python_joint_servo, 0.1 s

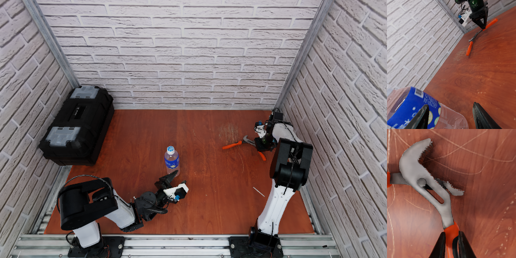R joints -15 118 90 -48 -6 -27, 433 -407 43, 23 5 -97, 21 -98 0, 17. L joints -63 102 17 80 -26 41, 233 -5 122, 79 -61 -8, -49 -55 -67, 56. Camera -131 -51 893, 63 -1 -78, 0 -100 2
right.servo_j([-0.262, 2.068, 1.564, -0.846, -0.107, -0.473])
right.gripper.move(0.017)
left.servo_j([-1.095, 1.773, 0.305, 1.394, -0.461, 0.713])
left.gripper.move(0.056)

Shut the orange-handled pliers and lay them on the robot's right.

right.servo_j([-0.274, 1.932, 1.513, -0.893, -0.205, -0.654])
right.gripper.move(0.002)
left.servo_j([-1.057, 1.813, 0.379, 1.396, -0.254, 0.940])
